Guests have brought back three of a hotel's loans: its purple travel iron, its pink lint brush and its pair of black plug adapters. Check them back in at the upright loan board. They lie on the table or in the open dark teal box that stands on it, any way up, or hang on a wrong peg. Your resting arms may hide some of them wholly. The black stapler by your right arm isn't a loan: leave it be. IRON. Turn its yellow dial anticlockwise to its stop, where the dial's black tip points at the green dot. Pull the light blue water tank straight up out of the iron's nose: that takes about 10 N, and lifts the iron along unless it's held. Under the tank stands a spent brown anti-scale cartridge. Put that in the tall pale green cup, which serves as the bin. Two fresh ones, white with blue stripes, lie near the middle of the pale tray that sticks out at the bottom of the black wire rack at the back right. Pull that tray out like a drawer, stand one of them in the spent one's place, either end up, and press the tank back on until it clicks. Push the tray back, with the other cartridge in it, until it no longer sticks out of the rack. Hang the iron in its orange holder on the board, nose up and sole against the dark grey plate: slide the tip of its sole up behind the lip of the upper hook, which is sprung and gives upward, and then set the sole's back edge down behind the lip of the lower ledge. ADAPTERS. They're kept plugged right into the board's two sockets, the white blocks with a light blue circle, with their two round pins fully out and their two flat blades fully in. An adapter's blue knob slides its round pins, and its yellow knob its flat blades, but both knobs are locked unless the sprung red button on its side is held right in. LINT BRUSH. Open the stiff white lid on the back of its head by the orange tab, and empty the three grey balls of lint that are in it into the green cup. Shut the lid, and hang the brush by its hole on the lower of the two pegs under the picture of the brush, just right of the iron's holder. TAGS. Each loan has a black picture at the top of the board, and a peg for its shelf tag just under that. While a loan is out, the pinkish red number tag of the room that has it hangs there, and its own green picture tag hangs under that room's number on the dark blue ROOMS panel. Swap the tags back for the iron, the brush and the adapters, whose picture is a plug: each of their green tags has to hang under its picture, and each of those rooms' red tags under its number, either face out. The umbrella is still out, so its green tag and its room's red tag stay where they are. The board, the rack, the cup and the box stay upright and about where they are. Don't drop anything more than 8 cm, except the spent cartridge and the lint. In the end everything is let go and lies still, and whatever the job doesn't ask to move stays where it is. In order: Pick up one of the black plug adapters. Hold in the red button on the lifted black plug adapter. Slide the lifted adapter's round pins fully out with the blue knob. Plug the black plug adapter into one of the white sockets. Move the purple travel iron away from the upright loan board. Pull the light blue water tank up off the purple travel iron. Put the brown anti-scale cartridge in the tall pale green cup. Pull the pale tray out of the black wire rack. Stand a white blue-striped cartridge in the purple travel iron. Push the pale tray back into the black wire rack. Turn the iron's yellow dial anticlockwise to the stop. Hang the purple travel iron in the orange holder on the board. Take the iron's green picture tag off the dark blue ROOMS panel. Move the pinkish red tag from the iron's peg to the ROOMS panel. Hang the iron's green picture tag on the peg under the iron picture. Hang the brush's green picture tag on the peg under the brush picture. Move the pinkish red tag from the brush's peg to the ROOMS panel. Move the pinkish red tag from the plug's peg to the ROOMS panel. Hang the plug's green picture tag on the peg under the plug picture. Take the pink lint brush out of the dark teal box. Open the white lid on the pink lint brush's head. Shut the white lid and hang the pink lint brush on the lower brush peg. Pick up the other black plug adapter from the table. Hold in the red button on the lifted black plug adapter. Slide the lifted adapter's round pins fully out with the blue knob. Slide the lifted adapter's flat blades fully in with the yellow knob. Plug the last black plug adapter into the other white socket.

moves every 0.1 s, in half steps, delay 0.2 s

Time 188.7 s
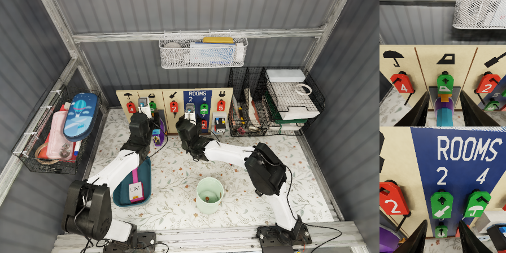C553 R501673399506518598600499494051 L456659396499517598600501501050

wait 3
R498502504500492500500
R495502510500484503500
R498508528498484501500
R502514543499488498500
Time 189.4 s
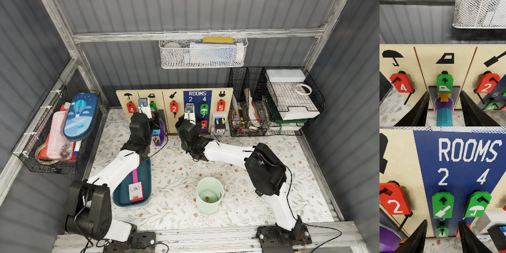C553 R500673399504517598600501496051 L456659396499517598600501501050

R510512546500494497500
R507510542
R498504523
R496494511
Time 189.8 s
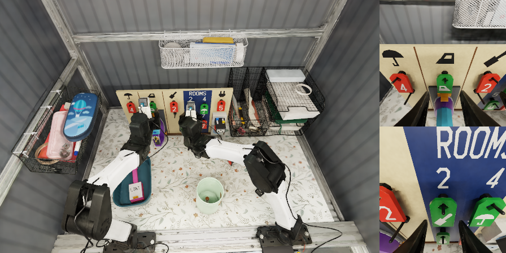C553 R501675405502518598600501498051 L456659396499517598600501501050

R495490507502496499490
R498492507502498499490
R497492505502498499494
R500498506
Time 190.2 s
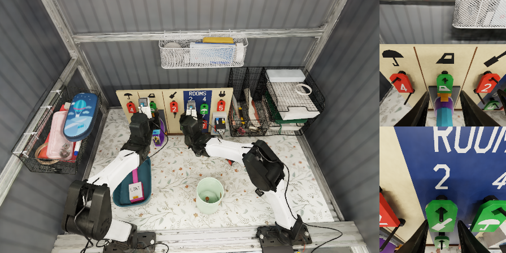C553 R501675406501518598600501499042 L456659396499517598600501501050

hold
hold
R498500501500498500460
R500498500500500500460
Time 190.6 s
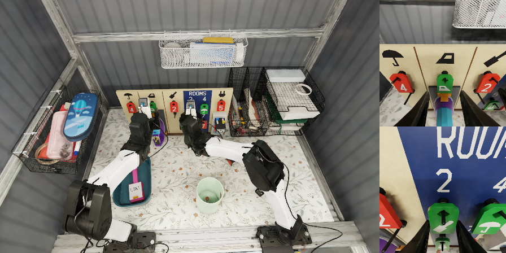C553 R501675406500518598600500500042 L456659396499517598600501501050

R501498502500500500466
R501498502500500500466
R501498502500500500466
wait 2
R503494497 L497500500
R504490492500502500490 L496502501500498500500
R504484473500502503490 L506498498500496500500
R504480455 L516494494500492500500
R503480429497494503490 L552496484502492499500
